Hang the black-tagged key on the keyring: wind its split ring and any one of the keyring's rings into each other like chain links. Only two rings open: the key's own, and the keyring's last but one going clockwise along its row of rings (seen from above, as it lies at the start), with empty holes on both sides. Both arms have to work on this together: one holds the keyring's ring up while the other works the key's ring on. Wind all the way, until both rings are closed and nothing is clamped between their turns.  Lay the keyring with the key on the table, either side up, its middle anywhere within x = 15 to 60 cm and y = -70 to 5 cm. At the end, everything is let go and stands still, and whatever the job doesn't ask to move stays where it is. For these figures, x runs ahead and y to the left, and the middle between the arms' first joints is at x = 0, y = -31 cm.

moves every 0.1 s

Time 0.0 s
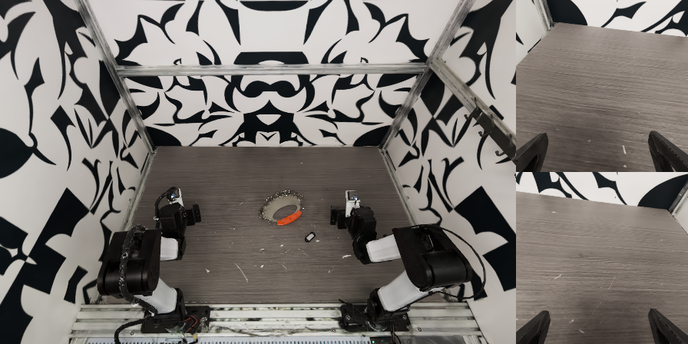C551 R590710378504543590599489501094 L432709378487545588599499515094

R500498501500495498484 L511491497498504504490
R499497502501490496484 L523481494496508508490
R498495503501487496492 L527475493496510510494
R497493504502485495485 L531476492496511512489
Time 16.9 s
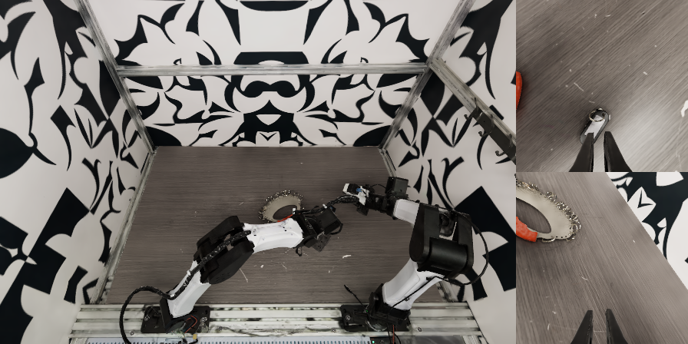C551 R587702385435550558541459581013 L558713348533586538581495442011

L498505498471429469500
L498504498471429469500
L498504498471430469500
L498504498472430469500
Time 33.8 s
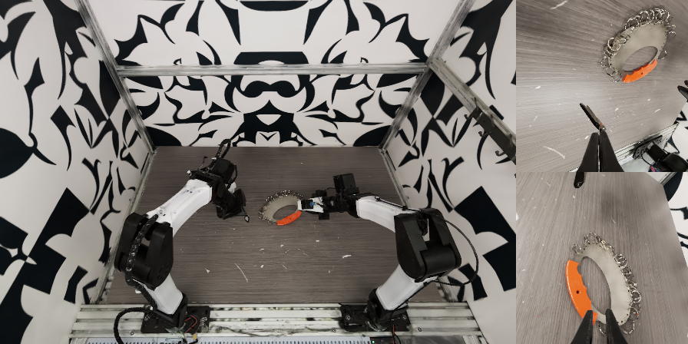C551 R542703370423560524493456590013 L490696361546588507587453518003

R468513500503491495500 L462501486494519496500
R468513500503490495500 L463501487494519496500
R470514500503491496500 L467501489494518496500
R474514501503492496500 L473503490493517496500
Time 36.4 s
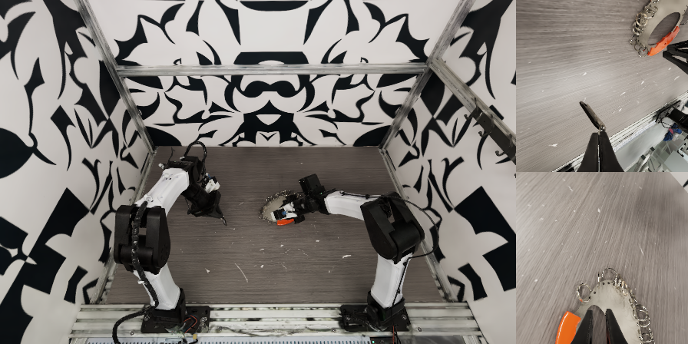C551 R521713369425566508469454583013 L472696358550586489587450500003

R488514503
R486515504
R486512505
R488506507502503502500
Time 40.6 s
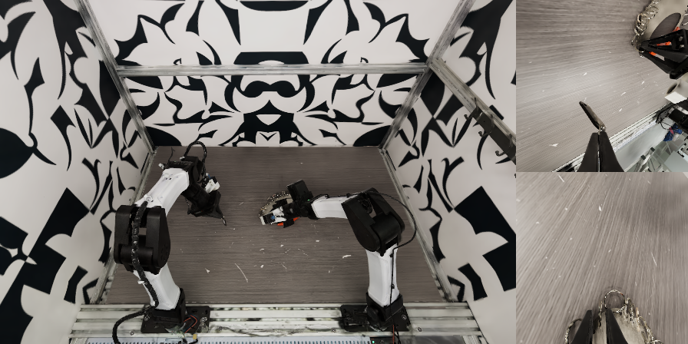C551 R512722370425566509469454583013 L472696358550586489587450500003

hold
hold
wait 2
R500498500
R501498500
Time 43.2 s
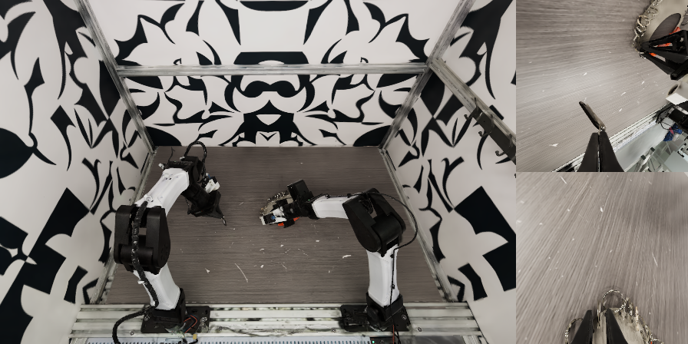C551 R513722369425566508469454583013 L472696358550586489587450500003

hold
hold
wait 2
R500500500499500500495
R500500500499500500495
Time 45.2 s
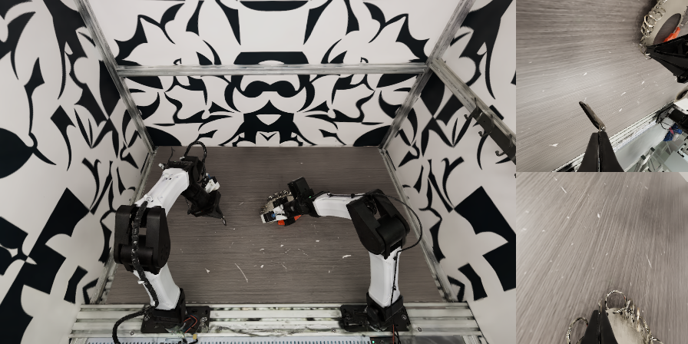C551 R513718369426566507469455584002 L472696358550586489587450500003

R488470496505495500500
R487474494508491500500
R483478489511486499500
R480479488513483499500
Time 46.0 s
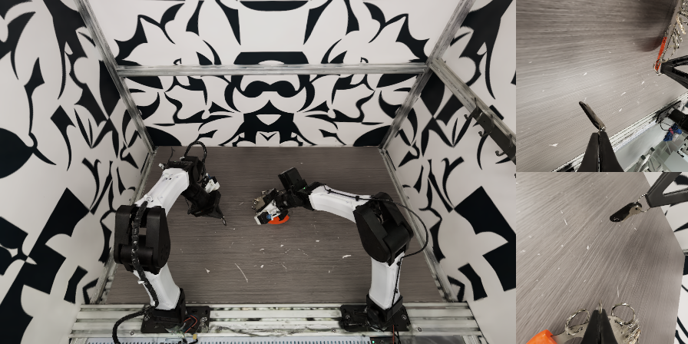C551 R504704367424565503451440563002 L472696358550586489587450500003

R473483486516480500500 L516505502
R474485488515481500500 L520506503
R481493490511486499500 L516506504
R484501490508488498500 L513506505
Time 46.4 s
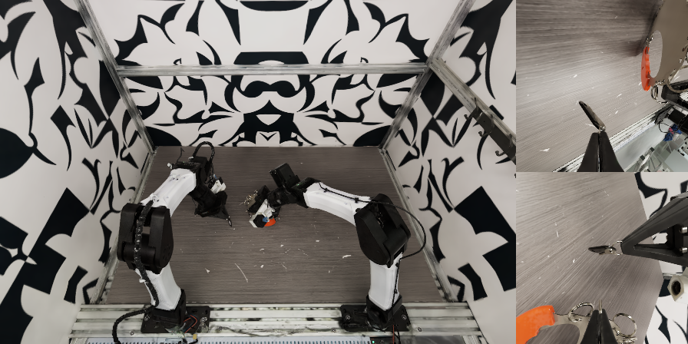C551 R496696364423564500442430542002 L477697358549586488587451500003

R485507491506490498500 L511505505
R484508492506490498500 L512505504
R484510493506491498500 L511504504
R487513494504493498500 L509504503
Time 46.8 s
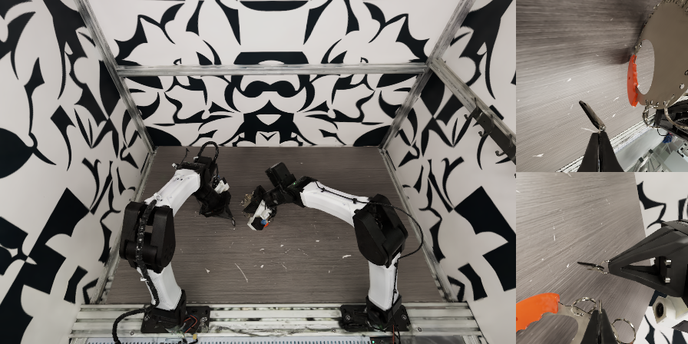C551 R493694362423564498439427532002 L480698359549586488587451500003

R491514496502495497500 L508504503
R493514498500497497500 L509504504501500499500
R494513499 L510504503
R495514498 L510504503
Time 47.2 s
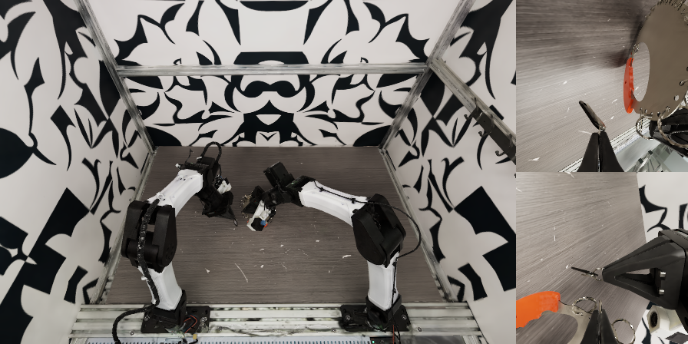C551 R492694362423564497438427529002 L482699359549586488587451500003

R495514498 L507502503
R495514498 L505501503
R496512498 L503501503
R498508499 L503501503
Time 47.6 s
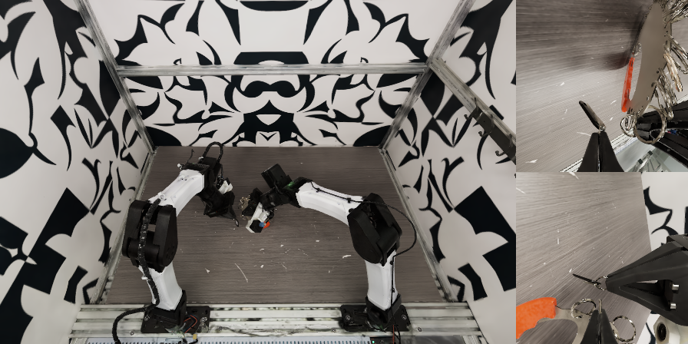C551 R491697361424565495436429529002 L483699359549586488587451500003

R499503501 L503501503
L503501502
R500500502 L503501502
L502500501
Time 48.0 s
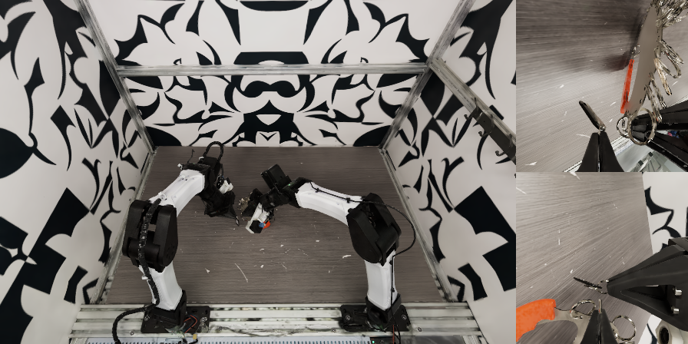C551 R491697361425566495436429529002 L484699360549586489587451500003

hold
hold
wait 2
L504500499500501502500
L507499498501501503500
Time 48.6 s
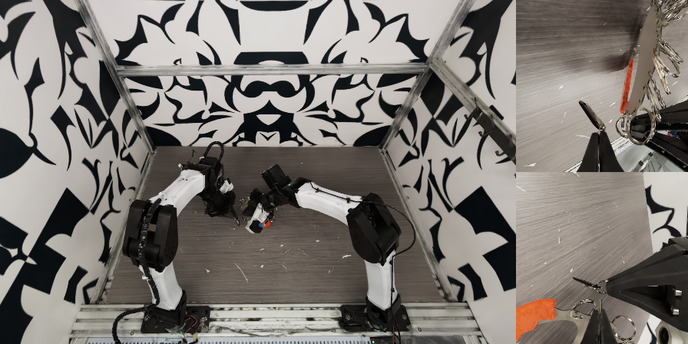C551 R491697361425566495436429529002 L484699360549586489587451500003

L509498499501501505500
L507497501502500506500
L503497504503499506500
L500496505503499506500
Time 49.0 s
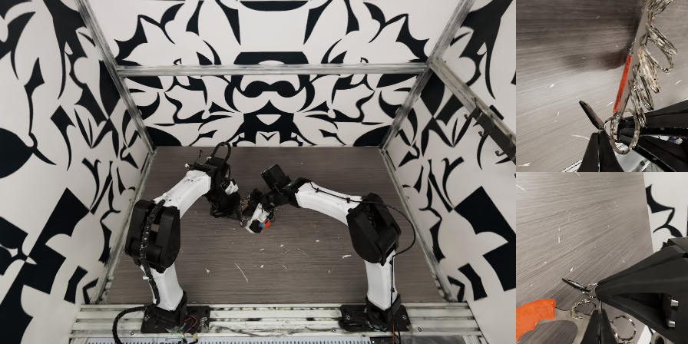C551 R491697361425566496436429529002 L487699358546588488589454499003

L501495504503499504500
L501495504503500503500
L501495504
L501494504
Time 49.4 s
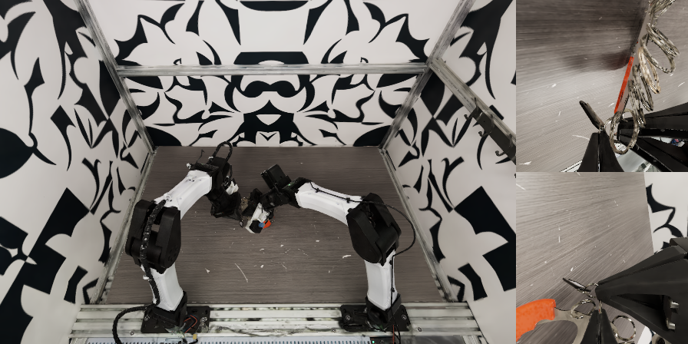C551 R491697361425566496436429529002 L487700358544589489590456499003

L501494504
L501494504
L501494504
L501495503
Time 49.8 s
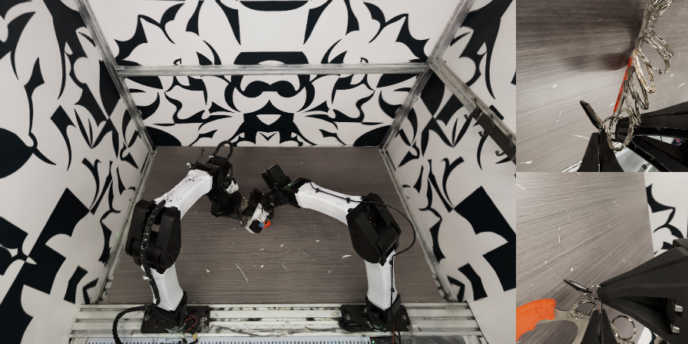C551 R491697361425566496436429529002 L488699359543590489590457498003

L501497502
L501497502
L501498502
L501498502
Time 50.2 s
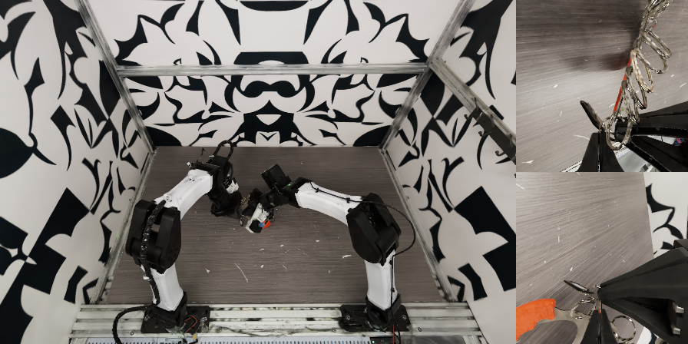C551 R491697362425566496436429529002 L488699359542590490590457498003

L501498501
L501498501
L501498501
L501498501
L501498501
L501498501
L501498501
L501498501
L501498501
L501498501
L501498501
L501498501
L501498501
hold
L501498502
L501497502
L501497502
L502497502
L502498501
R499500498 L502498501
L501498501
L501498501
L501498501
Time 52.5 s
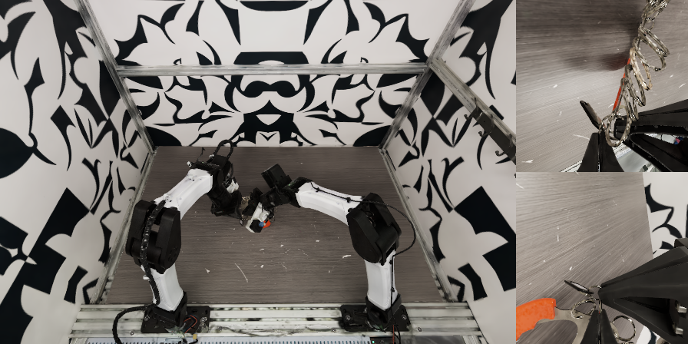C551 R491697362425566496436429529002 L488698359542590490590457498003

L502498501
L502499501
L502499501
L501500501
L501500501
L501500501
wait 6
L502499502
L502499503
L502498503
L501498503
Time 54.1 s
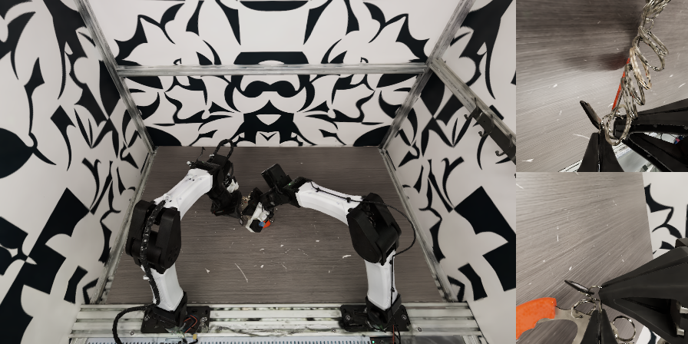C551 R491697362425566496436429529002 L488698359542590490590457498003

L501498503
L501498503
L501497504
R500502499 L500497504
R500502498 L500496504
R500503498 L499496504
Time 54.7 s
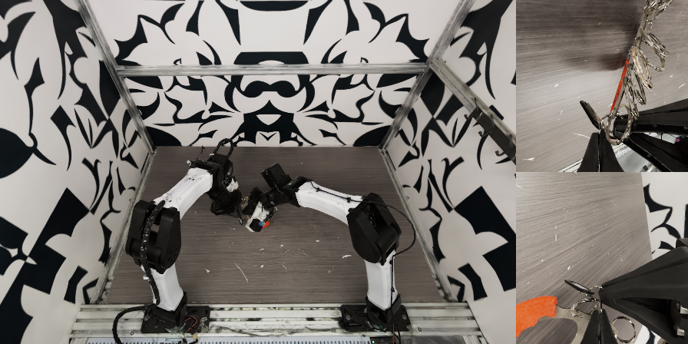C551 R491696362424565496437428529002 L487697359542590490591458498003

R501503498 L498496504
R501504498 L497497504
R501504497 L496497504
R502505496 L495497505
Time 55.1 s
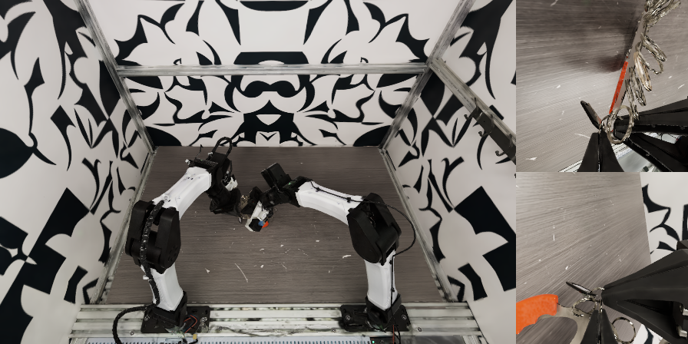C551 R491696362424565497437428528002 L487696360542590491591458497003

R502505497498502499500 L496498503501498498500
R503507497496503498500 L497500502503497498500
R504507497492506498500 L498501501505495498500
R505507498490508498500 L498501498507494499500
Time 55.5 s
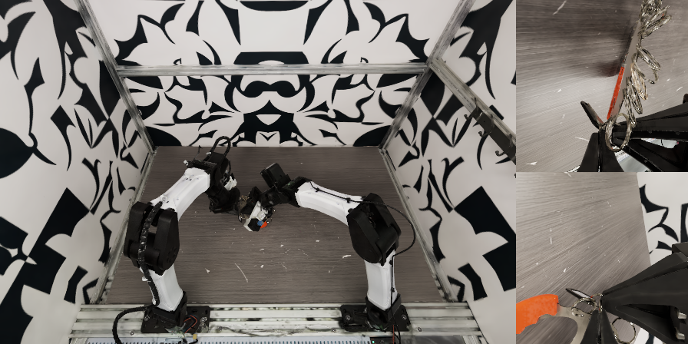C551 R490695362423564496438428532002 L486696362543590496590457497003

R505507498492507498500 L498500498505495499500
R506506501495505498500 L498501498502496500500
R506507502498504497500 L499502499
R506507502499503497500 L499502498
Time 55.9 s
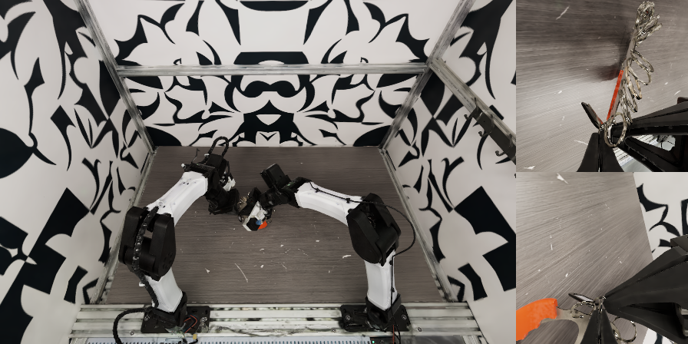C551 R490695361423564495439430537002 L486696361544590499590456498003

R506507502499503497500 L499502498
R506507502499503498500 L499502498
R506506502499502498500 L499502499
R505505503500502498500
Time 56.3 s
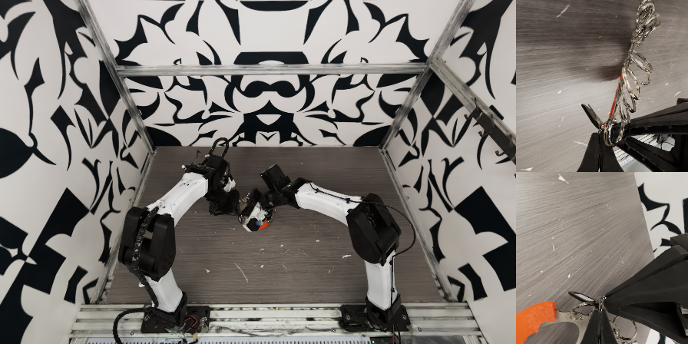C551 R490696361423564495439430538002 L486696361544590500590456499003

R504503503
R504503503
R504503503
R504503503
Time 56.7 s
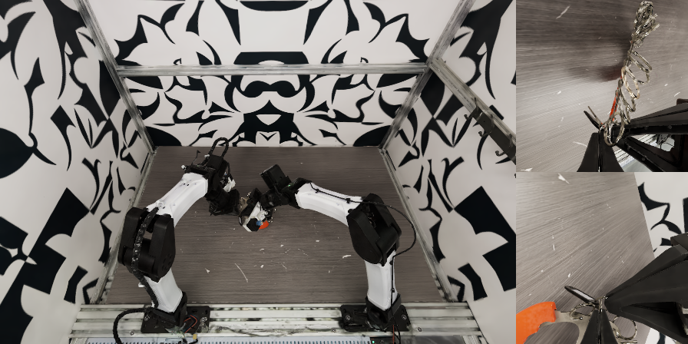C551 R490696361423564495439430538002 L486696361544590500590456499003

R503503503
R503503502
R503503502
R503503502 L498500499
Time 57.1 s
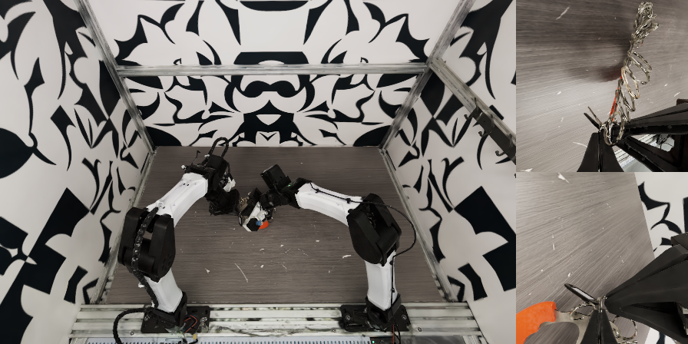C551 R490696361424564495439430538002 L486696361544590501590456499003

R503503502 L498500499
R503503502 L499500499
R503503502 L499500499
R502503501 L499500499
R502503501 L499500498
R502502500
R502502500
R501503500
R501502500
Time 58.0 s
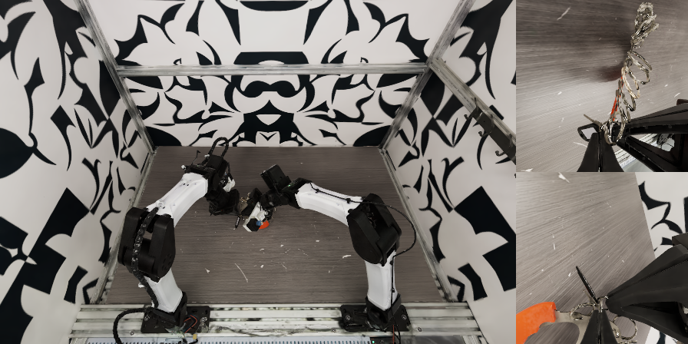C551 R490696361424564495439431538002 L486696361544590501590456499003

hold
hold
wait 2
L498501498
L498503498
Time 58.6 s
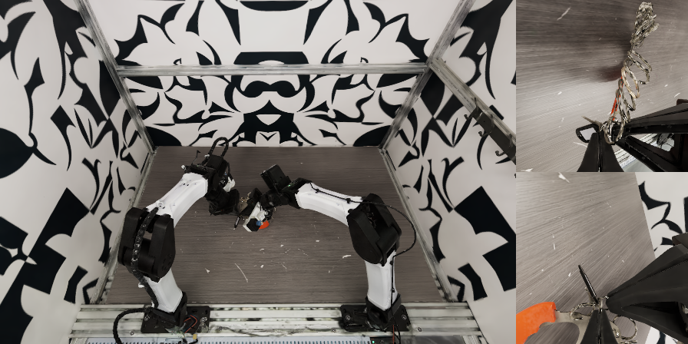C551 R490696361424564495439431538002 L486696361544590501590456499003

L497504498
L497505497
L497505497
L498505497
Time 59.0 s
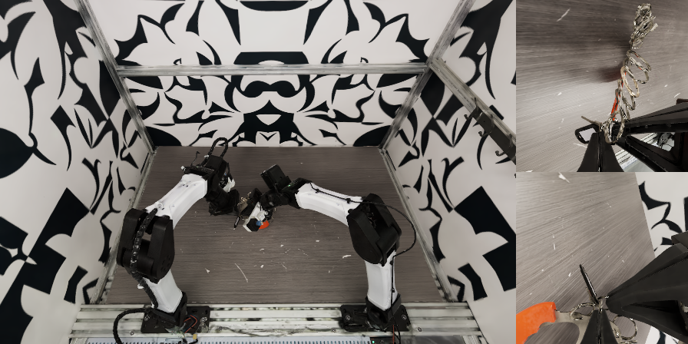C551 R490696361424565495439431538002 L486696361544590502590456499003

L498505497
L498505497
L498505497
L498504497
L498504498
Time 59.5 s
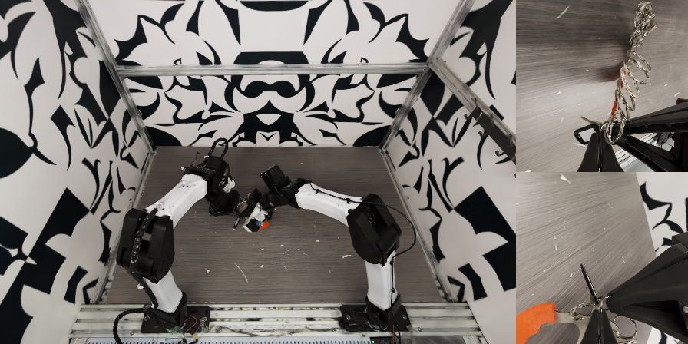C551 R490697360424565495439431539002 L486697361544590501590456499003

L498503498
L498503498
L498503499
L498503499
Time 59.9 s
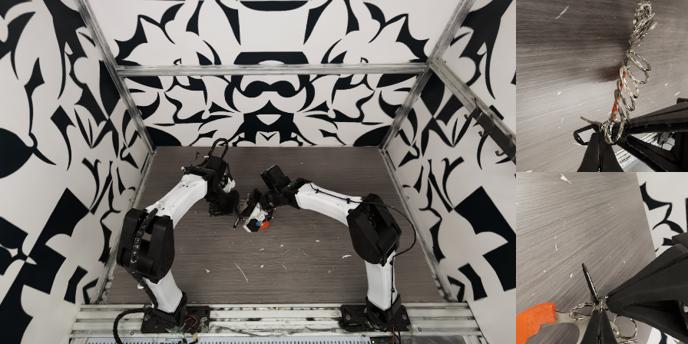C551 R490697360424565495438431538002 L486697361544590501590456498003

L499503499
L499503499
L499503499
L499503499
L499502499
L499502499
L499502499
L499502499
L499502499
L499502499
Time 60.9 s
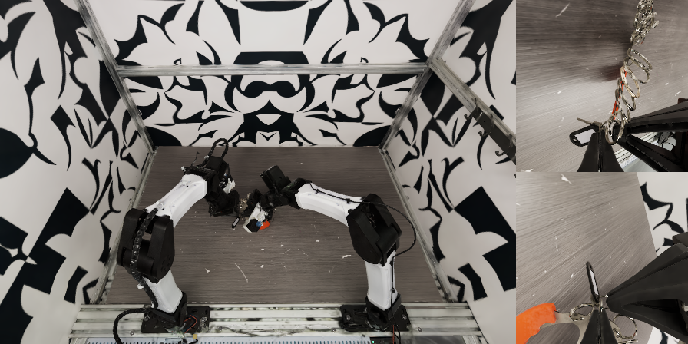C551 R491697360425566495438432539002 L486697360544590500590456498003

hold
R498498501 L500501502
R496493500501499504500 L501501503
R495489501501498505500 L501501503
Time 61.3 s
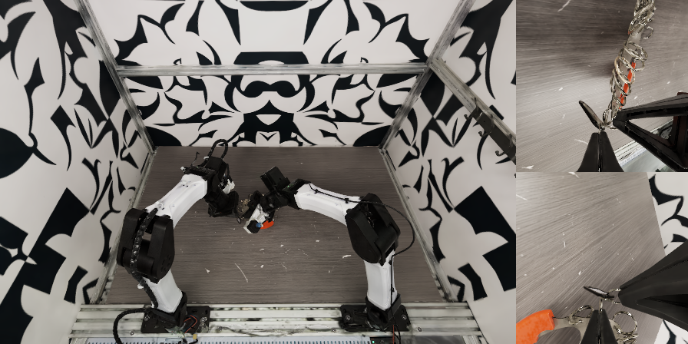C551 R492700360427568495436435540002 L486697360543590499590457499003

R494488501502498505500 L501501503
R494488501502498505500 L501501503
R494488501502498505500 L501500503
R495489500501499504500 L501501503
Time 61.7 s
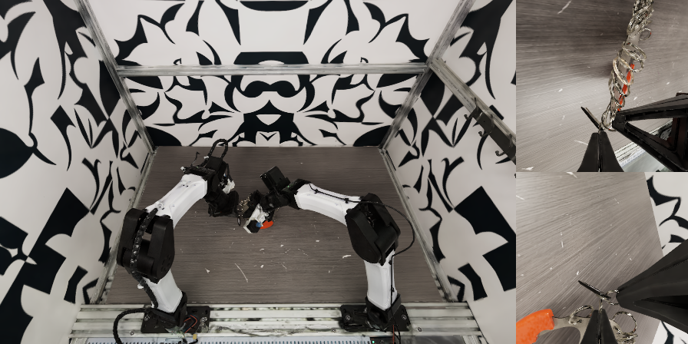C551 R491699361426567496437433540002 L486697360544590500590456499003

R496491500501499503500 L501501502
R497492500
R498493500
R498493500
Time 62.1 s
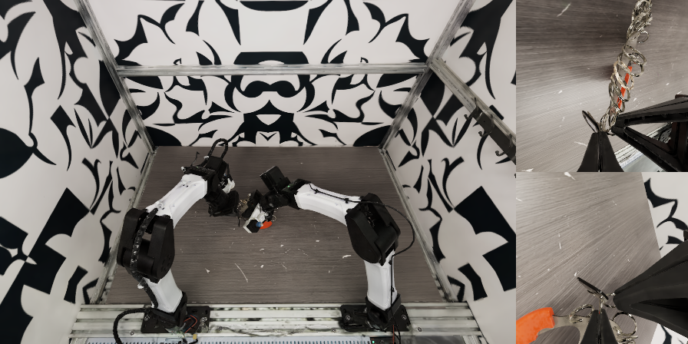C551 R491699360425566495437433539002 L486697360544590500590456499003

R498494500
R498494500502499501500 L498503499499501500500
R498494500503498501500 L496505499498501500500
R498494500504497501500 L494507498497502500500
R499495501503498501500 L495505497497502500500
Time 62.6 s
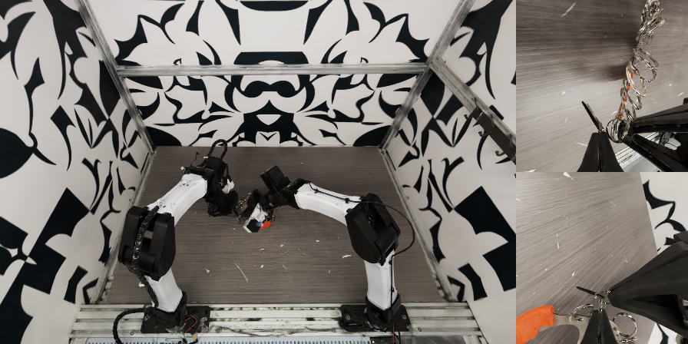C551 R490698361425566495438431537002 L485699361543590499590457499003

R500497500505496501500 L499503495495505500500
R501499500508494500500 L503502493492506499500
R501499500507495500500 L504500493493506499500
R501499500505497500500 L505496493495504499500
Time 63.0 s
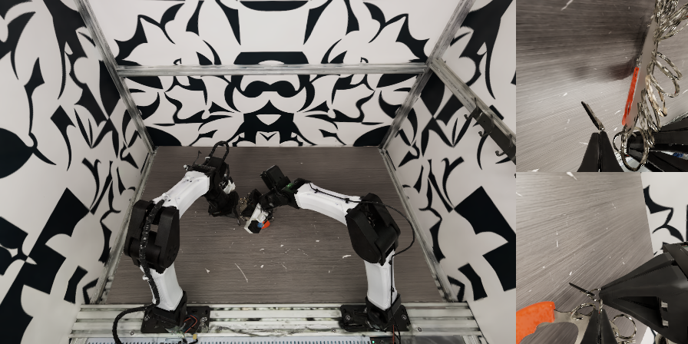C551 R490698361424565495437429531002 L485701361543590493590457498003

R501499500503498500500 L503493492497503499500
L503493494498502499500
L502494495
L502494496
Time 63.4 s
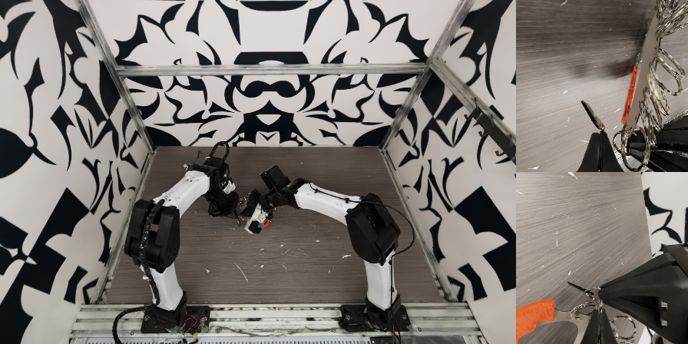C551 R490697361424565495437428529002 L485701361542590492590457498003

L502494496
L502494496
L502495496
L501497497
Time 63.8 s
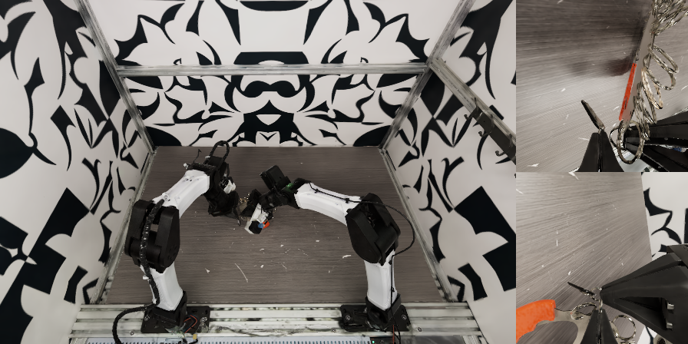C551 R490697361424565495437428529002 L485700360543590491590457498003

L501498497
L501498499
R501502500
R502503500
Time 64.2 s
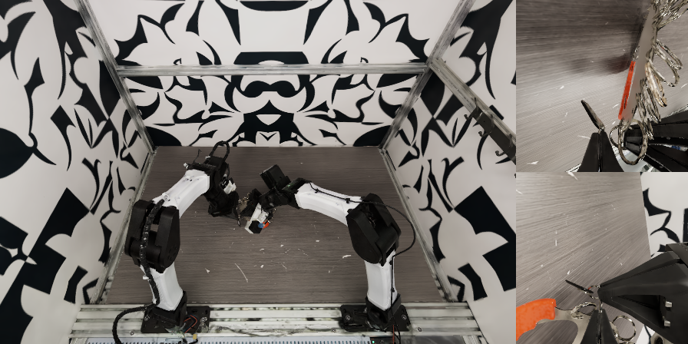C551 R490697361424565495437428528002 L485700359543590490590456498003

R502503500
R501503500
R501503500
R501503500
R501502500
R501503500
R501503500
R501502500
R501502500
R501502500
R501502500
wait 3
R498501498 L498499499500499496500
R496501496 L496498497499498491500
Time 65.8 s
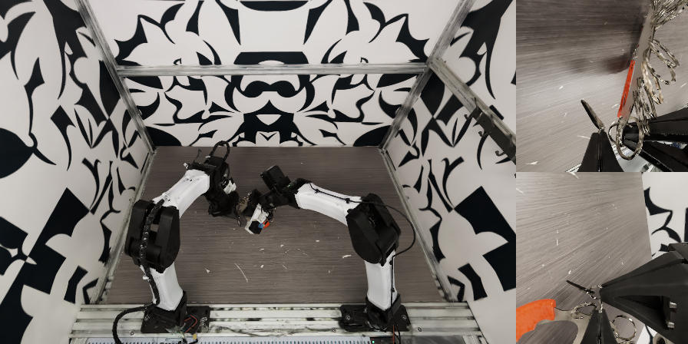C551 R490697361424565495436428528002 L486700359544589490589455498003

R496501496 L498497497499498492500
R497499497 L499497496499499494500
R497498498 L502496497501500497500
R497498498 L503496497
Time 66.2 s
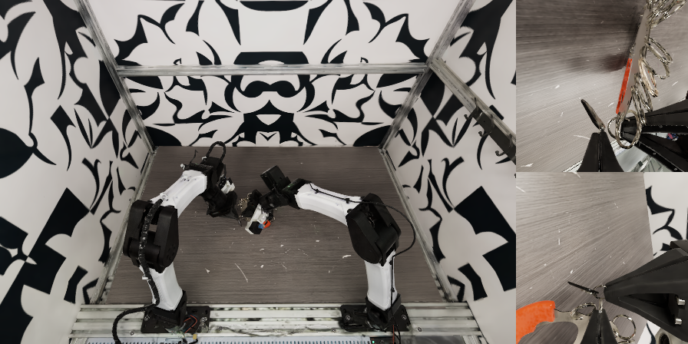C551 R491698361425566495436429529002 L485699359549587489587451500003

R497498498 L501496498
R497498498 L500497498
R496497498 L501498497
R497497499 L500498498
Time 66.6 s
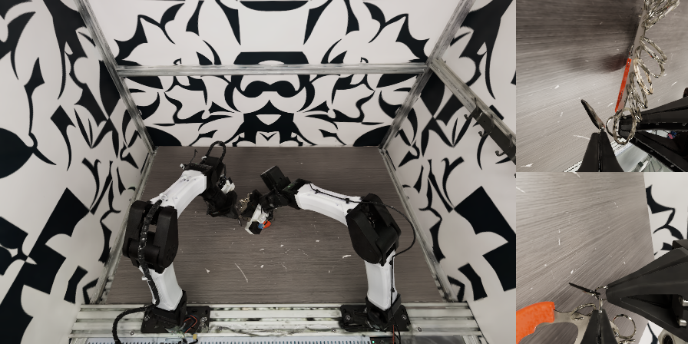C551 R491698361425566496436429530002 L485699359549587490587451500003

R497497499 L500498498
R497497499 L500499497
R498497500 L500501497
R498498500 L500502498
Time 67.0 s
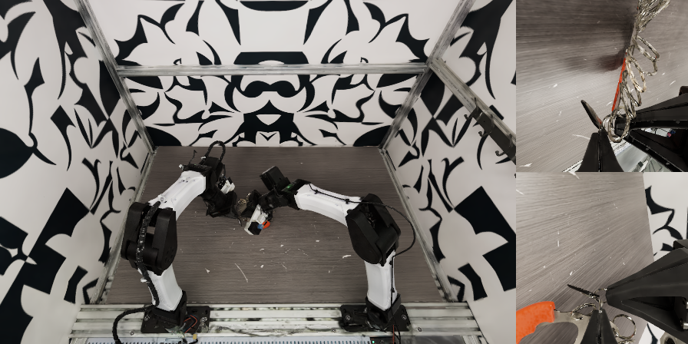C551 R490698360425566495436429529002 L485698359550586490587450499003

R499498500
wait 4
L501501499
L502502499
L502501499
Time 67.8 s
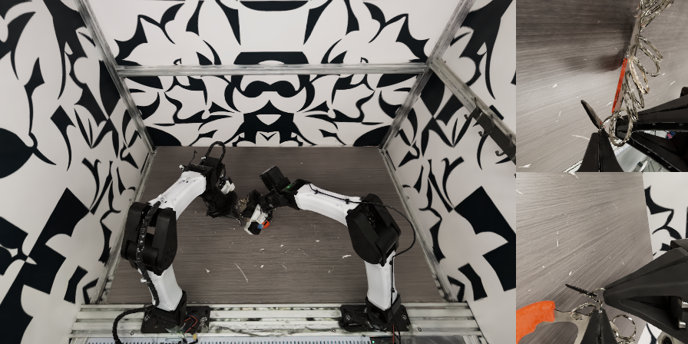C551 R490698360425565496436429529002 L486698359550586490587450500003

L502500499
L503499500
L503499500
L502499500
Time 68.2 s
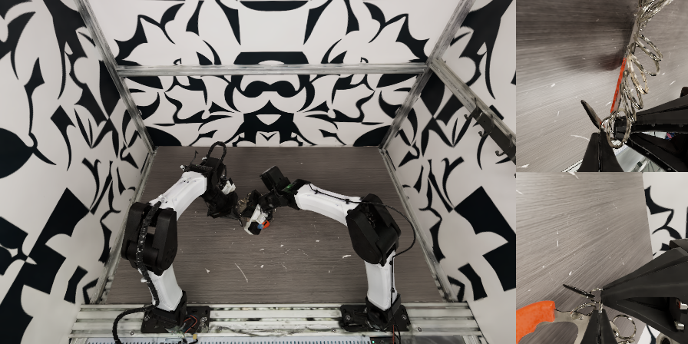C551 R490698360425565496436429529002 L486698358550586490587450500003

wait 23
L501499500
hold
L501498500
L500498500
L500497500
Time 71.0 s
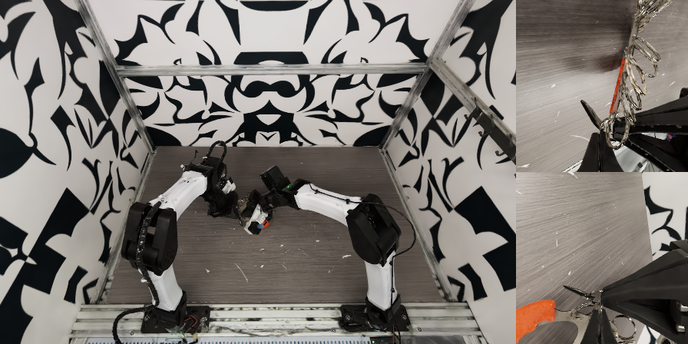C551 R490697360424565496437428529002 L486698359549587491587451500003

L500497500
L499498500
L499498500
R500502500 L499498500
R500502500 L499498500
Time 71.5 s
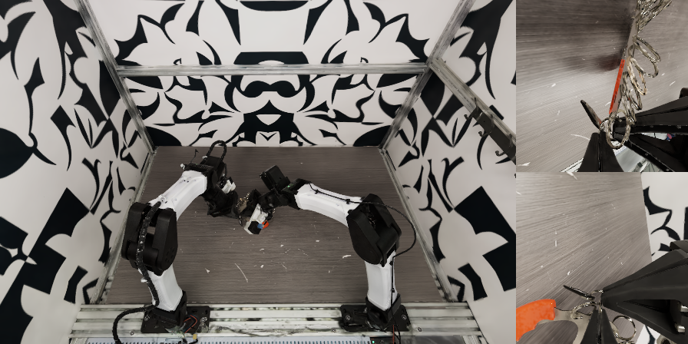C551 R490697360424565496437428529002 L486697359549587491587451500003

R500503500
R501503500
R501503500
R501503500
R501503500
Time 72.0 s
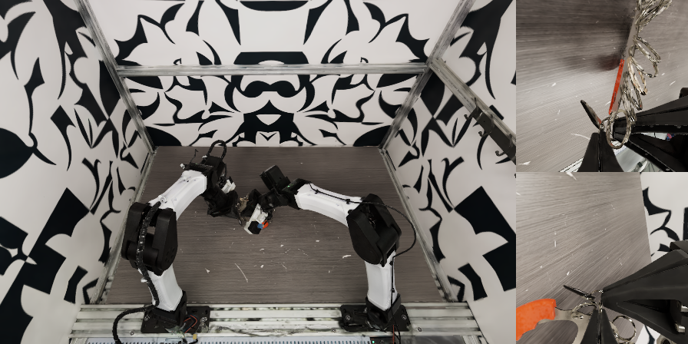C551 R490697360424565496437428529002 L486697359549587491587451500003

R501503500
R501503500
R501503500
R501503500
R501503500
R501503500
R501503500
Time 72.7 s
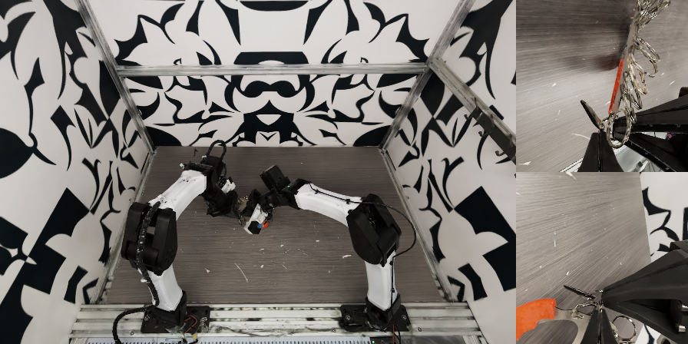C551 R490697360424565496437428529002 L486697359549587491587451500003

R501503500
R501503500
R501503500
R501503500
R501503500
R501503500
R501503500
R501503500
R501502500
R501502500
R501502500
R501502500 L500499500
R501502500 L500498500
R501502500 L499497501
R501502500 L499497501
R501502500 L499496501
R501502500 L498496502
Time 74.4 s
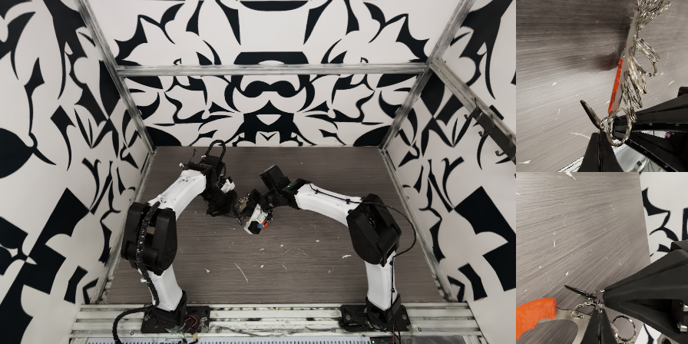C551 R490696360424564495437427528002 L486697359549586490587450500003

R501503500 L498497502
R501503500 L499497502
R502503500 L500498501
R502504500 L500498501
R502503499 L500498501
R502503499 L500498501
